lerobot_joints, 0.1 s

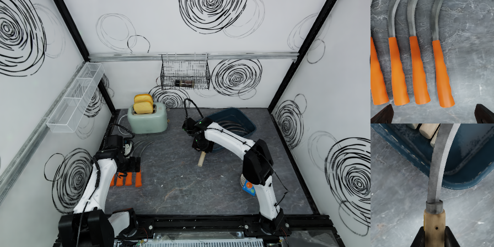R joints 42 123 110 -74 16 62, 342 -48 116, 21 -19 -96, -35 -93 10, 20. L joints 8 67 50 -55 2 7, 241 332 125, 32 -1 -95, 1 -100 1, 88. Camera -125 61 883, 65 -1 -76, -1 -100 0
{"right_j1.pos": 42.3, "right_j2.pos": 123.4, "right_j3.pos": 109.6, "right_j4.pos": -74.3, "right_j5.pos": 16.1, "right_j6.pos": 62.1, "right_grip.pos": 22, "left_j1.pos": 8.3, "left_j2.pos": 66.8, "left_j3.pos": 49.7, "left_j4.pos": -54.8, "left_j5.pos": 2.1, "left_j6.pos": 6.8, "left_grip.pos": 99}

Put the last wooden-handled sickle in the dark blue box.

{"right_j1.pos": 37.3, "right_j2.pos": 122.5, "right_j3.pos": 111.3, "right_j4.pos": -74.6, "right_j5.pos": 16.2, "right_j6.pos": 63.8, "right_grip.pos": 0, "left_j1.pos": 8.3, "left_j2.pos": 66.5, "left_j3.pos": 49.7, "left_j4.pos": -53.6, "left_j5.pos": 2.2, "left_j6.pos": 6.9, "left_grip.pos": 99}
